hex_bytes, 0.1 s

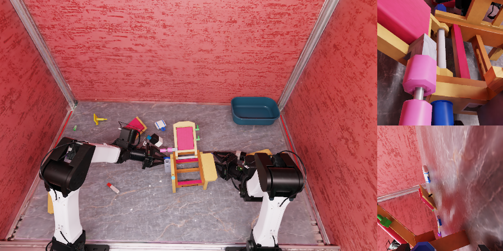R 141 833 490, -68 27 68, 5 95 -32, 51. L -85 818 476, 93 36 1, 10 -24 -97, 18. Camera 872, 2 78 63, 100 -2 0

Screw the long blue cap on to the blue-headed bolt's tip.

7FD8077FE7F780280D68D800800800800800800DF8
